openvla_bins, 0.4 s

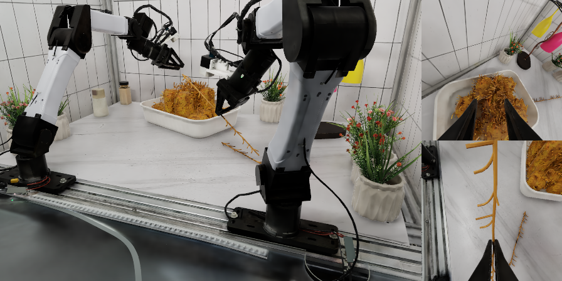R 25 -76 784, -48 60 64, 57 -34 75, 3. L -120 -278 1166, 83 39 41, 42 5 -91, 41. Camera 385, -1 -93 -37

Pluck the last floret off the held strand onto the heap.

110 171 130 111 123 76 0 126 127 130 127 127 127 114
